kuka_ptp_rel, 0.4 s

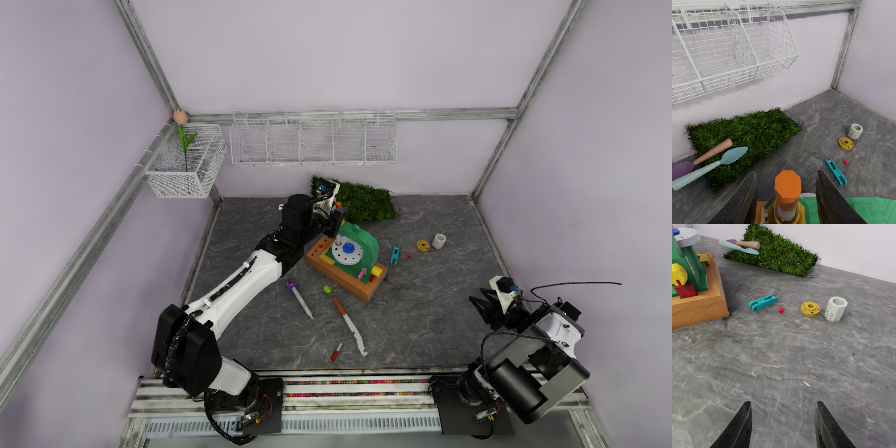R joints -56 68 32 -50 -67 -86, 220 -363 130, 79 46 -41, 51 -86 1, 42. L joints -35 84 71 -2 6 2, 409 45 315, 77 -57 -28, -60 -80 1, 40. Camera -113 59 888, 63 -1 -78, -2 -100 0

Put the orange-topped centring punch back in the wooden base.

R: GRIP(42.7)
L: PTP_REL {A1 0.03, A2 -0.01, A3 -0.01, A4 0.06, A5 0.02, A6 0.03}
L: GRIP(40.5)
